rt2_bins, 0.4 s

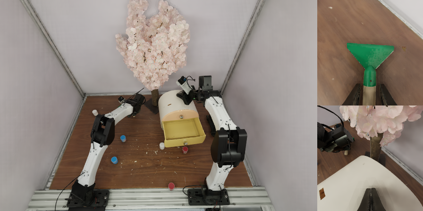R 481 -181 265, 54 67 -51, 79 -62 3, 0. L 564 175 31, 53 49 -69, 76 -64 13, 31. Camera -121 -76 890, 64 2 -77, -1 -100 -3

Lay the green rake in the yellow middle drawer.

0 128 128 128 128 128 128 255 128 128 128 128 128 128 212
